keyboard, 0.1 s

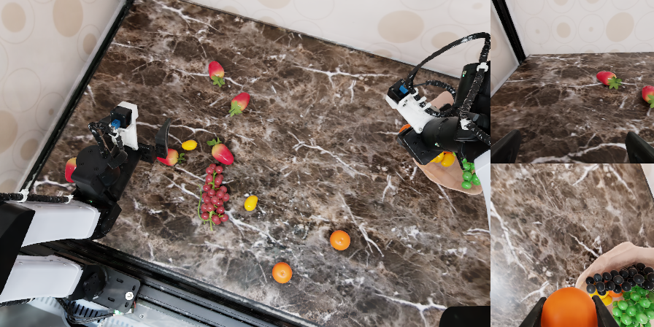R 340 598 239, 1 93 37, 78 -24 58, 41. L -219 642 295, 25 23 94, 96 7 -27, 94. Camera 748, 0 96 28, 100 0 0

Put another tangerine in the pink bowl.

R> d24 s7 e2 l1 x4
